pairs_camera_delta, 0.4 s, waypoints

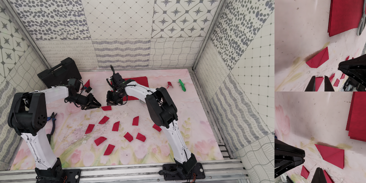R -184 78 877, -64 49 59, 76 32 56, 0. L -246 89 878, 71 35 61, 69 -53 -50, 15. Camera 794, 0 -62 -79

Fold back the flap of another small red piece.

R: position x=-4 y=+3 z=+13 rotation rx=-3.3 ry=-2.8 rz=-4.7 | L: position x=-10 y=+1 z=+17 rotation rx=-0.3 ry=+1.2 rz=-2.9 grip=+1
